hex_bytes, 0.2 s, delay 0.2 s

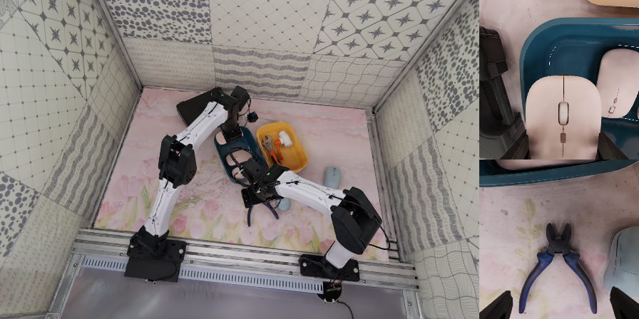R 97 910 317, -4 99 12, 96 1 27, 92. L -19 871 572, 2 98 18, 41 16 -90, 55. Camera 983, 2 88 47, 100 -2 0

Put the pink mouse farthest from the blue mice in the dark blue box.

8068067FF8008008000008037F97FC800800800D7E
